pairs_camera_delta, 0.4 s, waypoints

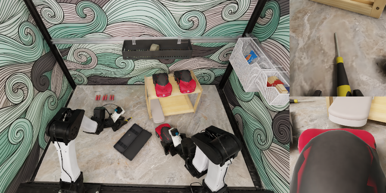R 143 243 884, -43 -30 85, 87 -39 30, 94. L -134 155 997, 75 -3 66, 54 61 -58, 35. Camera 859, -4 -66 -75

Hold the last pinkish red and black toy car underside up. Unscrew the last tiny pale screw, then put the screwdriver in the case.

R: position x=+0 y=-1 z=-2 rotation rx=+0.5 ry=-0.2 rz=+0.4 grip=+1 | L: position x=+0 y=+0 z=+0 rotation rx=+0.2 ry=+0.0 rz=+0.0 grip=+1
